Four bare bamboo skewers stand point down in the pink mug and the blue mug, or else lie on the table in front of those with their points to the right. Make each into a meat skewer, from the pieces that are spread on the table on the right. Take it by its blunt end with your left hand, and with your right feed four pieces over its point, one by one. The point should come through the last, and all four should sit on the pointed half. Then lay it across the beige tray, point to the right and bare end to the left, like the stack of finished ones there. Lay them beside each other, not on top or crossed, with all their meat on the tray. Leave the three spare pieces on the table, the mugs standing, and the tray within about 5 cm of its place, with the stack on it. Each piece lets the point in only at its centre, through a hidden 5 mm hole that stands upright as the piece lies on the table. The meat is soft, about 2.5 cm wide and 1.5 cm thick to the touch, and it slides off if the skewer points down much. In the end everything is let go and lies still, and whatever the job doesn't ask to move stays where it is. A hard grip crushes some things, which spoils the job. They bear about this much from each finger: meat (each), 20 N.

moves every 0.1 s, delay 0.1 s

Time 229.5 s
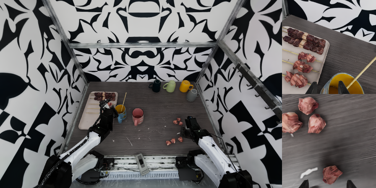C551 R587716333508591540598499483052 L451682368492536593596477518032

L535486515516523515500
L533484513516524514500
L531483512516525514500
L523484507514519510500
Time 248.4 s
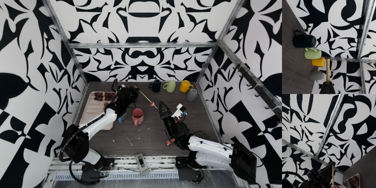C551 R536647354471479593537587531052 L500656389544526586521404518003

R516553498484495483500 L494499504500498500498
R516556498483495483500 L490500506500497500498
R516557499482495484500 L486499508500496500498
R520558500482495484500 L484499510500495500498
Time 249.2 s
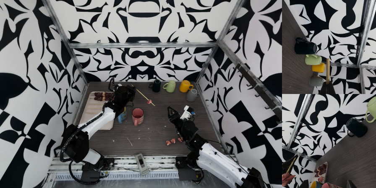C551 R553668355469510594559580511052 L493656393539526588520404519003

R520557494482493484500 L484500508500495500498
R520554494483493485500 L486500507500496500498
R520553493483493486500 L486499507500496500498
R520551493483492486500 L487499507500496500498
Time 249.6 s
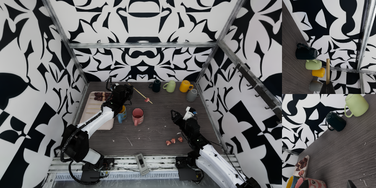C551 R562681356471529591570572499052 L488656395535526590519404520003

R518547493484493487500 L489500506500497500498
R518548493482492486500 L490499505
R519549493480492484500 L491499505500497500498
R512536493485493488500 L493499504
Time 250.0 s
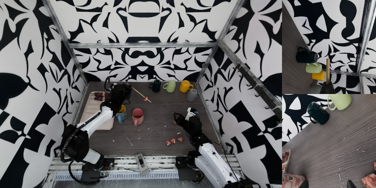C551 R572696356475550583580559489052 L485656397533526591519404521003

R511526494486493488500 L496500502
R512517497488493486500 L497500502
R517518500485495484500 L497500502
R518522498483496482500 L497500502
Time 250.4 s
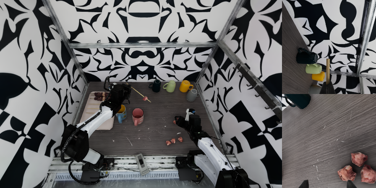C551 R576704356478564574587547485052 L485656397533526591519404521003

R518522496482496481500 L497499502
R518520495481497480500 L497499502
R515514494486498485500 L498499501
R514512493486499486500
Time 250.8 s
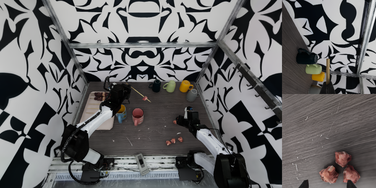C551 R581710357490580560595525483052 L484656397532526591518404521003

R512512491485499486500
R510511493486499487500
R510510492487500488500
R511510490487500488500
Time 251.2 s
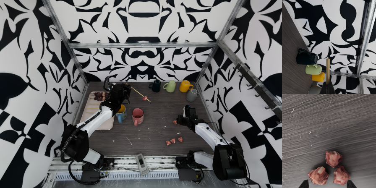C551 R582712357497586552598514483052 L484656397532526591518404521003

R510508491488500489500
R510508492490501491500
R510508491492501494500
R508508491493501496500
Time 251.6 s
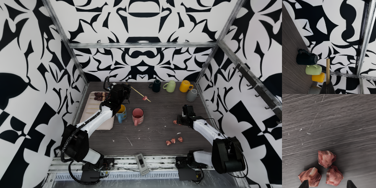C551 R584715357505589545599503483052 L484656397531526591518404521003

R506505492495501497500
R505503493496501498500
R505502493496502499500
R504502493496502499500
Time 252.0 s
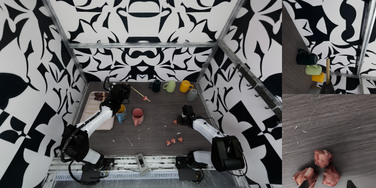C551 R585716356506590543599501484052 L484656397531526591518404521003

R504502493496502499500
R503501494497502499500
R502501496
R501501497
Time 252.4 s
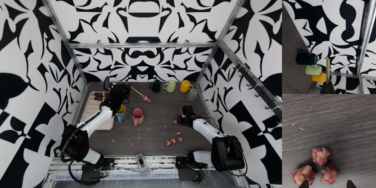C551 R586716355508591541599499484052 L484656397531526591518404521003

hold
hold
hold
hold
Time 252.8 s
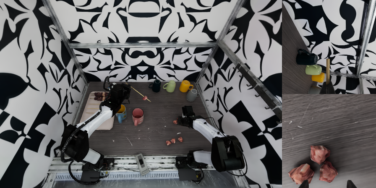C551 R586716355508591540599499483052 L484656397531526591518404521003

R500504501500500501495
R501508502500500501495
R501513502500500500495
R500516502501499501495
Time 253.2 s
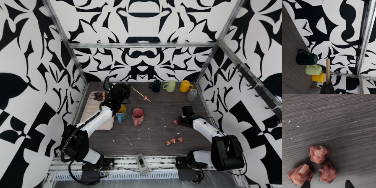C551 R586717355508592539598499482048 L484656397531526591518404521003

R500517501501499501495
R500518499501499501495
R499516498501499501495
R499514498501499501495
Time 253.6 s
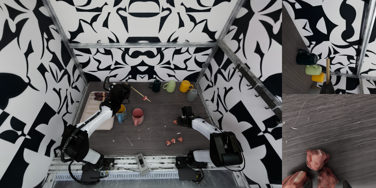C551 R587721356509592539598499482041 L484656397531526591518404521003

R499511498501499500495
R499509498500499500495
R499507497500499500495
R500507496499499500495
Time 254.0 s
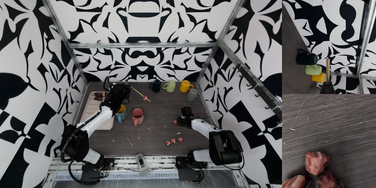C551 R587722356508591540598499482034 L484656397531526591518404521003

R500506496499499500495
R500507495499499500495
R499506495499499500495
R499505496499499500495
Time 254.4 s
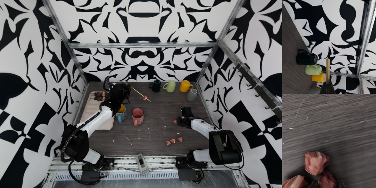C551 R587723356508591540598499482027 L484656397531526591518404521003

R499502499500499501495
R500500500500499501495
R498493500501499501495
R497485500501499501495
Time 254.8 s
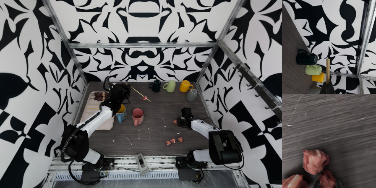C551 R587724355508591540598499482020 L484656397531526591518404521003

R488467499505500505495
R480450500509501509495
R468436503514502514495
R461433503516502518495
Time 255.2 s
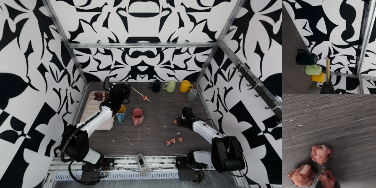C551 R584716355505589545598503482017 L484656397531526591518404521003

R456438498515503520495
R454441496515504521508
R452441497516505521500
R453438500517506522500
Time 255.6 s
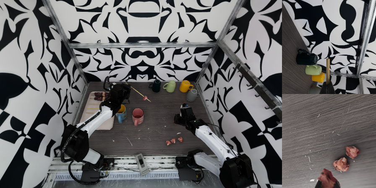C551 R570699355489580559596523486017 L484656397531526591518404521003

R454436502518508523500
R456434504519509523500
R458433507521509524500
R460432509523510524500
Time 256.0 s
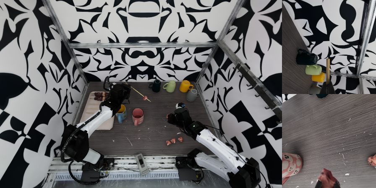C551 R553686352475568569590542491017 L484656397531526591518404521003

R465434511524511525500
R468434511525510527500
R472438512525510528500
R475444511525510528500
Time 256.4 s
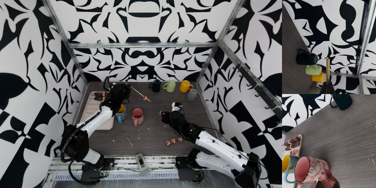C551 R540674353467550580581559497017 L484656397531526591518404521003

R478454509524509527500
R481459508523508526500
R484459508523508527500
R485457507524507528500
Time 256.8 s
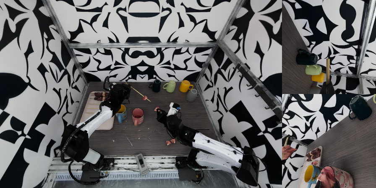C551 R531667354463524590567574508017 L484656397531526591518404521003

R488458505524506529500
R491459503523505528500
R496460501520505524500
R497460500518504521500
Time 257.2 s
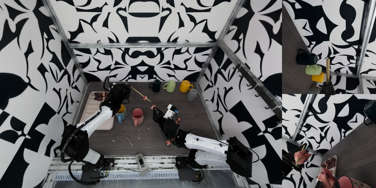C551 R526664356464502593553583518017 L484656397531526591518404521003

R498463499516503518500
R498470498513502515500
R498476498509502511500
R496479497507501508500
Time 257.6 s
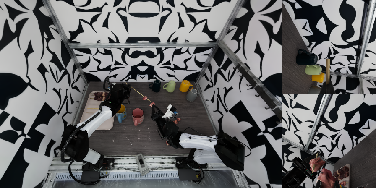C551 R524659357467488594543586526017 L484656397531526591518404521003

R498482498505501506500
R498484498504501505500
R500483499504501504500
R499484499504500504500
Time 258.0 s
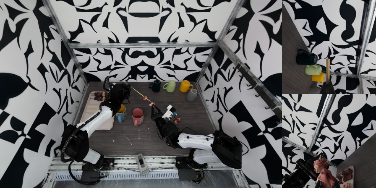C551 R524658357468486594542587527017 L484656397531526591518404521003

R499485499503500503500
R499486499503500503500
R499487499503500503500
R499488499502500503500
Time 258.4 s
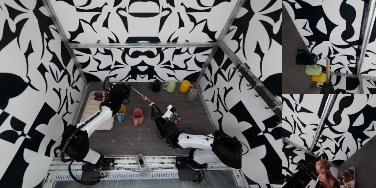C551 R524656357469484594541587528017 L484656397531526591518404521003

R499492499
R500496499
hold
hold
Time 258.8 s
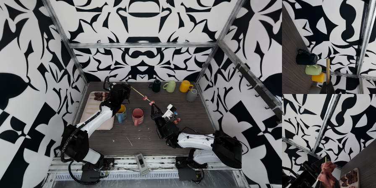C551 R523654356469483593539587529017 L484656397531526591518404521003

hold
R501499500 L501500500
R502499501500501501500 L502501499
R501499501 L504500498500501500498
L506501498500502500498
L508501497
L510501496500503500498
L510500496
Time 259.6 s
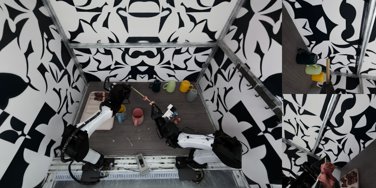C551 R524654357470483594539587529017 L485656397532526591518404521003

L510501496
L511500495500503500498
L510500496
L509501496500503500498
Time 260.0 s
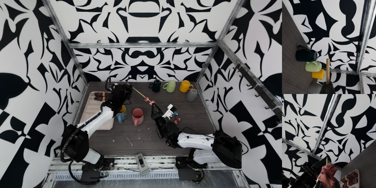C551 R524654357470482594539588529017 L488656396534526590519404520003

L509500496
L509500496
L511501495500503500498
L510501495
